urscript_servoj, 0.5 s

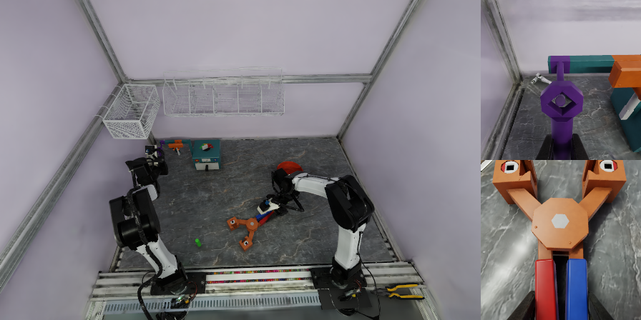R joints 27 113 69 -48 -45 -94, 244 -47 28, -35 61 -71, 87 49 0, 40. L joints 22 104 55 31 20 7, 496 437 148, 95 0 -31, 0 -100 0, 15. Camera -106 77 873, 63 -2 -78, -3 -100 0
servoj([0.4632, 1.9785, 1.1991, -0.8419, -0.7771, -1.6369]) # right
rq_move(148) # right
servoj([0.3804, 1.8212, 0.9586, 0.5334, 0.3534, 0.1171]) # left
rq_move(214) # left

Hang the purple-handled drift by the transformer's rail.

servoj([0.4663, 1.9792, 1.2006, -0.8417, -0.7521, -1.6342]) # right
rq_move(255) # right
servoj([0.3736, 1.8584, 0.9782, 0.5511, 0.3447, 0.1088]) # left
rq_move(255) # left
